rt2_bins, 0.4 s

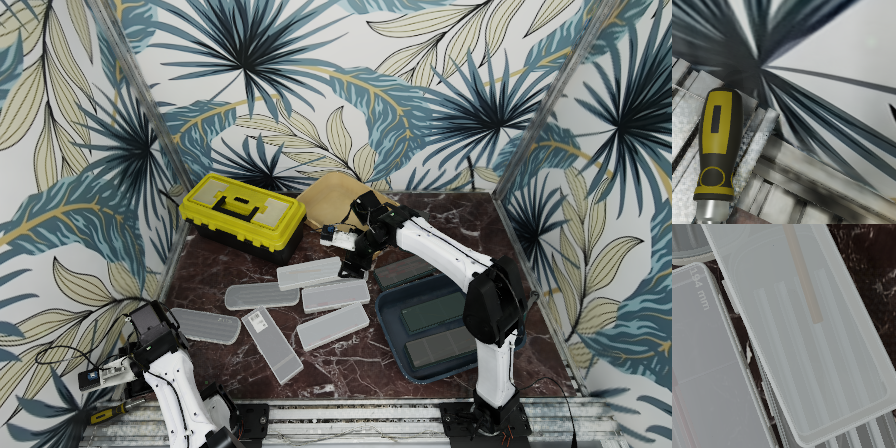R 356 20 137, 9 50 -86, 98 -21 -1, 86. L 67 508 119, -17 76 -63, 89 39 23, 60. Camera -112 54 883, 63 -1 -78, -1 -100 1

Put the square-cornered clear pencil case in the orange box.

0 140 144 128 136 128 159 24 128 128 128 128 128 128 97
